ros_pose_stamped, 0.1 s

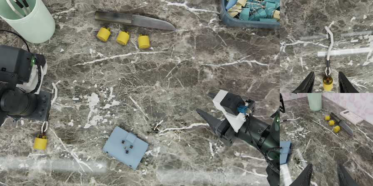R 296 -165 153, 55 69 -48, 78 -62 0, 44. L 305 242 80, 5 -1 -100, -18 -98 0, 43. Camera 225 4 768, 16 -2 -99, -1 -100 2
right_pose: {position: {x: 0.2959, y: -0.1650, z: 0.1532}, orientation: {x: -0.775, y: -0.371, z: -0.460, w: 0.224}}
right_gripper: {position: 0.0439}
left_pose: {position: {x: 0.3053, y: 0.2422, z: 0.0795}, orientation: {x: 0.996, y: -0.088, z: 0.027, w: 0.001}}
left_gripper: {position: 0.0434}

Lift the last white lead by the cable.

right_pose: {position: {x: 0.2961, y: -0.1653, z: 0.1532}, orientation: {x: -0.775, y: -0.371, z: -0.460, w: 0.224}}
right_gripper: {position: 0.0437}
left_pose: {position: {x: 0.2864, y: 0.2382, z: 0.0715}, orientation: {x: 0.996, y: -0.088, z: 0.001, w: 0.002}}
left_gripper: {position: 0.0441}
